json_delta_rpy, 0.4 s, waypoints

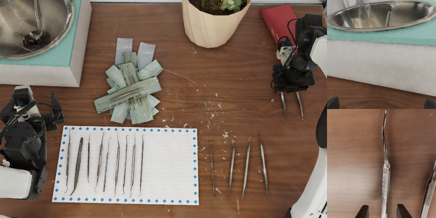R 418 -367 21, 0 0 -100, 3 -100 0, 32. L 354 327 96, 95 22 -21, 20 -97 -10, 92. Camera -2 -1 850, 40 -1 -92, -1 -100 1

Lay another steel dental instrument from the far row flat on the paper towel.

{"right": {"position": {"x": -1.6, "y": -2.9, "z": -7.3}, "rotation": {"roll": 0.2, "pitch": 0.8, "yaw": -0.4}, "grip": 0.36}, "left": {"position": {"x": 0.0, "y": 0.1, "z": 0.0}}}
